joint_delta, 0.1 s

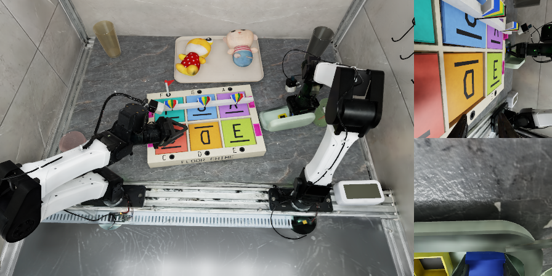R joints -5 109 68 -48 0 -22, 334 -337 18, 0 0 -100, 27 -96 1, 30. L joints -33 52 15 4 27 -63, 195 88 118, 38 -79 -48, 6 -50 86, 28. Camera -197 -1 840, 45 1 -89, 2 -100 1

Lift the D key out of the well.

R502476550426500502470 L500500500500500500499
